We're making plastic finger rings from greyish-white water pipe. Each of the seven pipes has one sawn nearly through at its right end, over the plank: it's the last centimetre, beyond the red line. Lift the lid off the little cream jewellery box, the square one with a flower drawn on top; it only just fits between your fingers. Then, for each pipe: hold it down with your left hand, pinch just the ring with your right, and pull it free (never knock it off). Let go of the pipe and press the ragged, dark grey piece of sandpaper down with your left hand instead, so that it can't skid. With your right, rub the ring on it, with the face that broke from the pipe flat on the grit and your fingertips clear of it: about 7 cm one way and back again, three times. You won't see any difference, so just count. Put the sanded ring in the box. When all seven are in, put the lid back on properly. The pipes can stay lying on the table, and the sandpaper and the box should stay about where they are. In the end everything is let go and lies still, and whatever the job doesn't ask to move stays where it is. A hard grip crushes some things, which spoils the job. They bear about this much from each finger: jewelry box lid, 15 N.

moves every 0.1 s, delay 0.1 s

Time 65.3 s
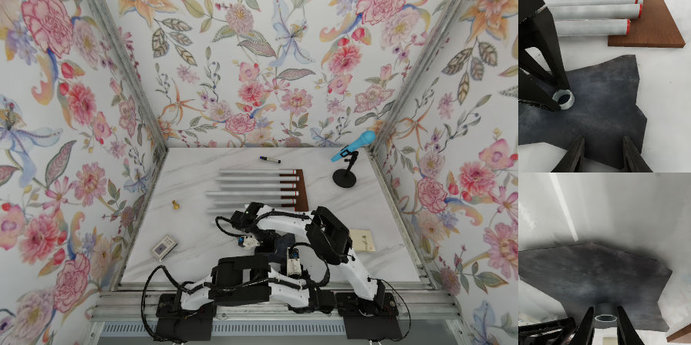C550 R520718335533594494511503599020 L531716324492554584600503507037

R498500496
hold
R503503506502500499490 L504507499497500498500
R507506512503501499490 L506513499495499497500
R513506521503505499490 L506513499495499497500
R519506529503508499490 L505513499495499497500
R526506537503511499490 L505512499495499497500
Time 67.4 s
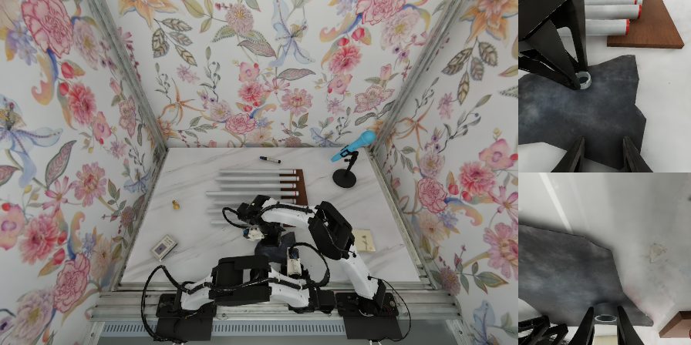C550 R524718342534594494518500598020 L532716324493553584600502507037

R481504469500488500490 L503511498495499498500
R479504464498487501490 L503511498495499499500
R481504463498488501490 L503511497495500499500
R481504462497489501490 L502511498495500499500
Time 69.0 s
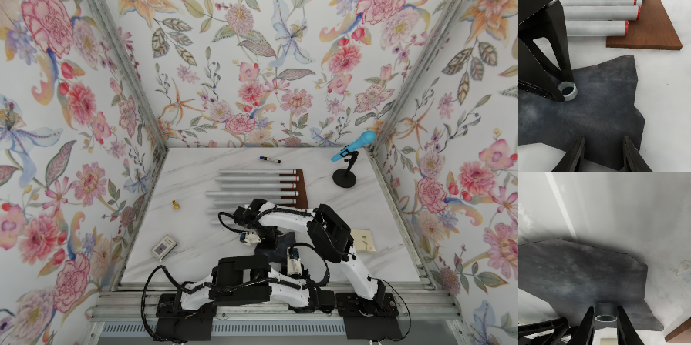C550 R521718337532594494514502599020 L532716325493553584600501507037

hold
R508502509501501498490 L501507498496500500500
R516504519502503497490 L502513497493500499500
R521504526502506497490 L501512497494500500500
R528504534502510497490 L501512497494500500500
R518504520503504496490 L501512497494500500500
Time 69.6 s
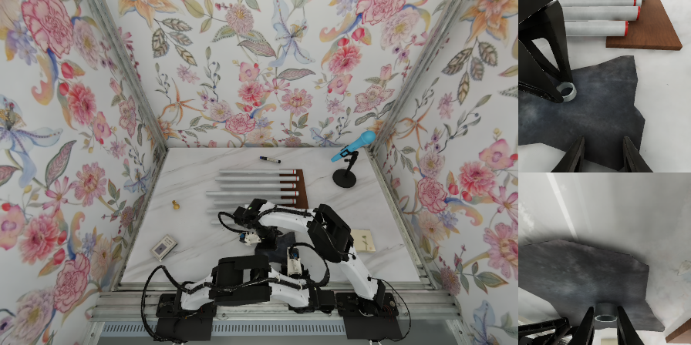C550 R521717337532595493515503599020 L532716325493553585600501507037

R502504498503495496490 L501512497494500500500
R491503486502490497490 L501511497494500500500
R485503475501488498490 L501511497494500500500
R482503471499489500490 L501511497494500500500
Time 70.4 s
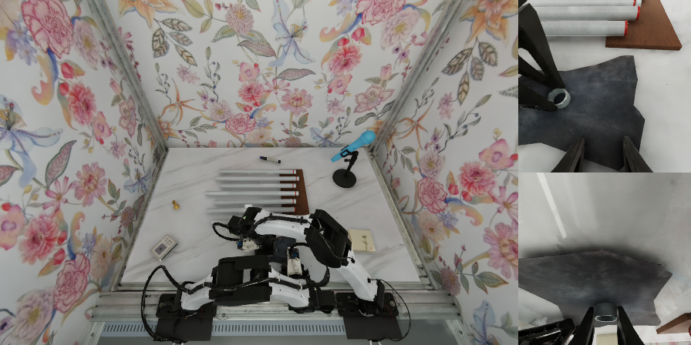C550 R519717334537593504502495600020 L532716325494553585600501507037

R493504483496498502490 L500512497494500500500
R505504508496506502490 L500512497494500500500
R508504515496509502490 L500512497494500500500
R514504524497511501490 L500512497494499500500
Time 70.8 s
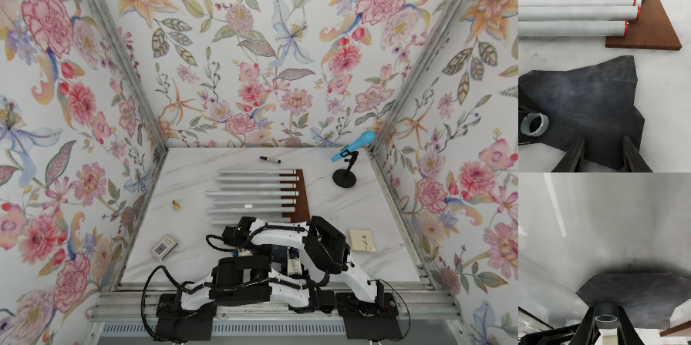C550 R516718328536593503498498600020 L532716325494553585600501507037

R518503532500511500490 L500512497494499500500
R524504539502512499490 L500512497494500500500
R528504542502512498490 L500512497494500500500
R531504542503512497490 L500512497494500500500
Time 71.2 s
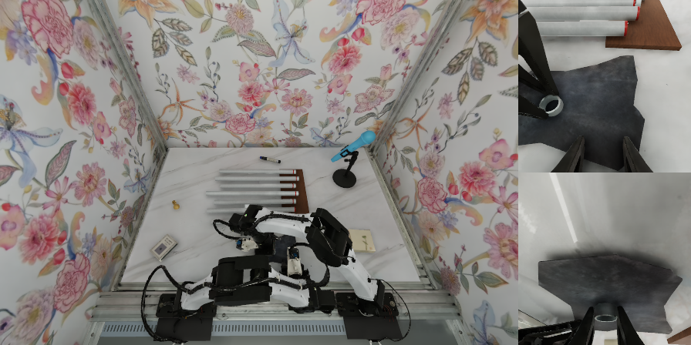C550 R518718333533594495509502600020 L532716325494553585600501507037

R533504541503511496490 L500512497494499500500
R526497530503507495490 L500502498494500500500
R518490519503502495490 L500491499494500500500
R524480513502495500490 L500482499494500500500
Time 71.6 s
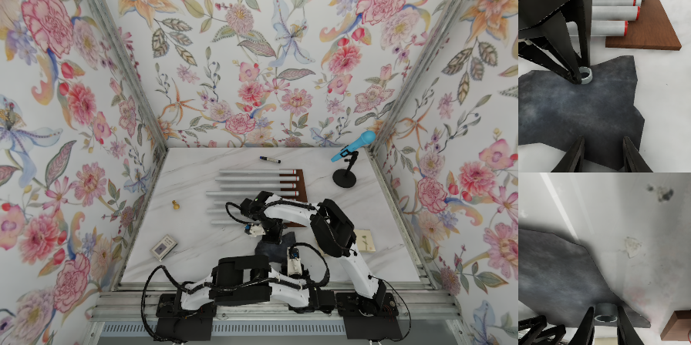C550 R526718345532594491524501597020 L532716325494553584600501507037

R531470512501490507490 L501473499494500500500
R539464509501486512490 L500468494496503500500
R540460511503486516490 L498465489498507500500
R533463510504484518490 L496461486501510500500
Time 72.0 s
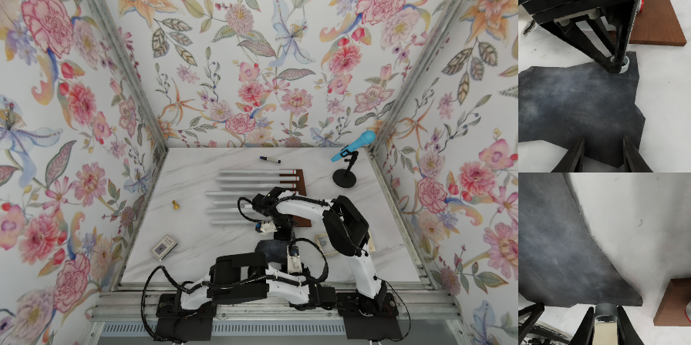C550 R538713346530595491518503598020 L532716324493559580600501508037

R529470504503483517490 L492462484502512500500
R529476499502483517490 L491465483503514500500
R531478495502483517490 L491467484503515499500
R520482497502486515490 L495471489503512498500
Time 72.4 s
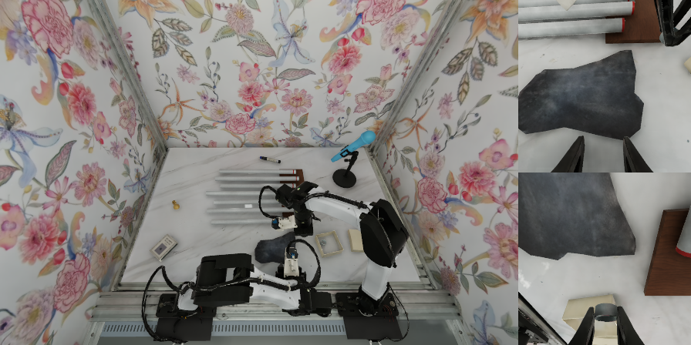C550 R551705346519598496506503600020 L529710319501561579600503497037

R519484494502486515490 L495471491504512497500
R519488492502485515490 L492472492504512497500
R525490487501486515490 L488472492504513498500
R520489490503487514490 L492471493504512497500
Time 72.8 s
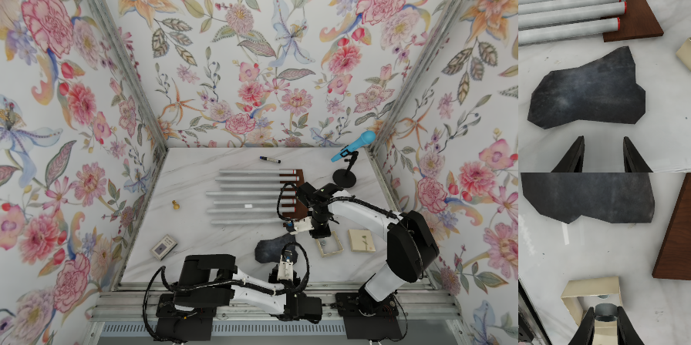C550 R561702343508600496495504600020 L525707316509561579599503486037

R513492493503487514490 L496473495503510497500
R508496493503488512490 L496476496503508497500
R506498494502490511490 L496479497503507498500
R503497496503491510490 L495480498504506497500
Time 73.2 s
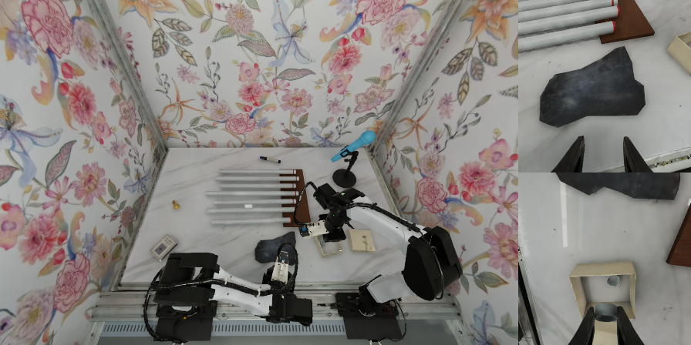C550 R569701340500600497487503599020 L522704314516561577597502478037

R502496498503492509490 L497480498504505497500
R501496498503493508490 L497480499504505497500
R501497497503494508490 L498479499503505497500
R502497497503494508490 L497480499503504497500
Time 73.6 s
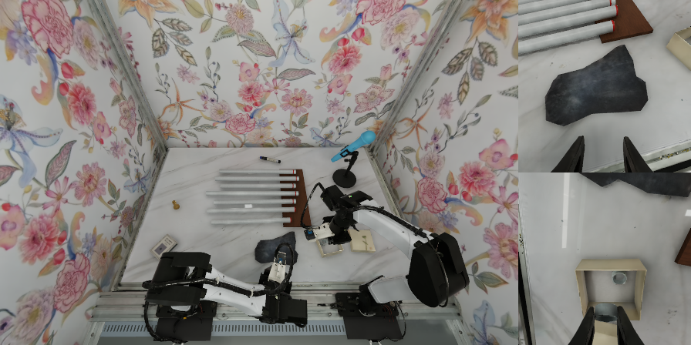C550 R571702338496600496481503598020 L520703314519561577596503474037

R502496497503495508490 L498480499503504497500
R499495500503496507490 L499482499504503497500
R496494501503497506490 L499483500504503497500
R495494501503497505490 L500483500504502497500
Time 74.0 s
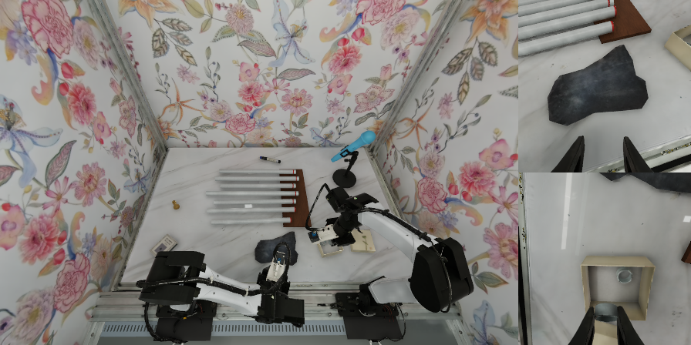C550 R573703337493600496479503598020 L519703313520562576596503472037

R495495501503498504490 L501482501504502497500
R496495501503498504490 L501482501503501496500
R496495501503499504490 L501482501503501496500
R496495501502499504490 L501484501503501497500
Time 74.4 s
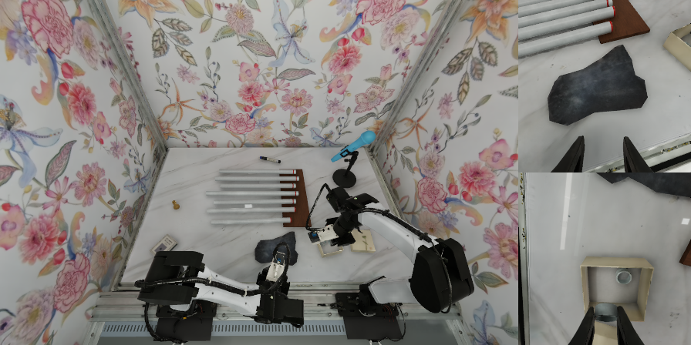C550 R573703337491600497477501597020 L519702313522561576595502470037

R498497501 L500489502504500499500
L499495502504500500500
L500496502
L500498502
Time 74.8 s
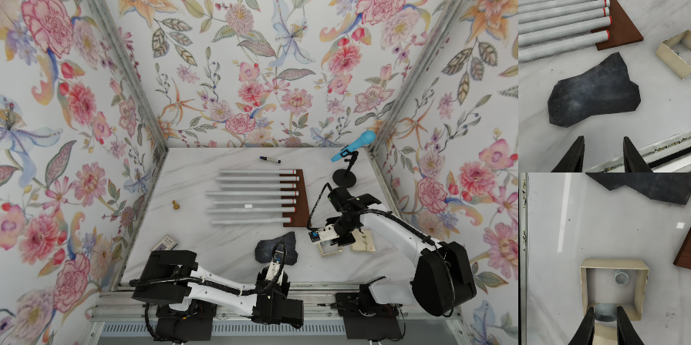C550 R572702337488599498476499597020 L519699313524559577595500470037

hold
hold
hold
hold
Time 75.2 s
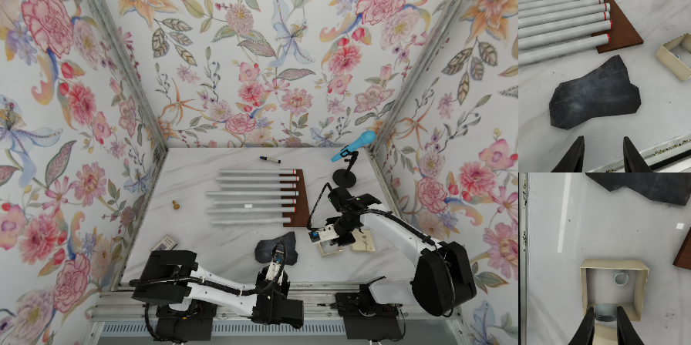C550 R572702337488599498476499597020 L519698313524558578595501470037

R500505500 L500500506499503501500
R500510500 L500499512499505501500
R500517500 L500498519498509502500
R500521500 L503497523496512501500
R499523502 L507498524495516501500
